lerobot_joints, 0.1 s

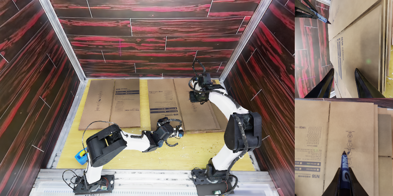R joints 2 97 76 -39 0 -1, 420 -287 144, 49 2 -87, 4 -100 0, 18. L joints -66 112 57 22 -36 61, 291 -96 88, 81 -38 -44, -46 5 -89, 49. Camera -120 35 874, 61 -3 -79, -6 -100 -1
{"right_j1.pos": 1.5, "right_j2.pos": 96.9, "right_j3.pos": 76.0, "right_j4.pos": -39.2, "right_j5.pos": -0.5, "right_j6.pos": -0.8, "right_grip.pos": 19, "left_j1.pos": -66.0, "left_j2.pos": 111.8, "left_j3.pos": 57.1, "left_j4.pos": 22.2, "left_j5.pos": -36.1, "left_j6.pos": 60.5, "left_grip.pos": 53}

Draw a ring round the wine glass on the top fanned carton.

{"right_j1.pos": 0.9, "right_j2.pos": 97.2, "right_j3.pos": 77.4, "right_j4.pos": -38.7, "right_j5.pos": -0.1, "right_j6.pos": -0.6, "right_grip.pos": 0, "left_j1.pos": -65.9, "left_j2.pos": 113.0, "left_j3.pos": 56.4, "left_j4.pos": 22.1, "left_j5.pos": -34.9, "left_j6.pos": 60.6, "left_grip.pos": 53}
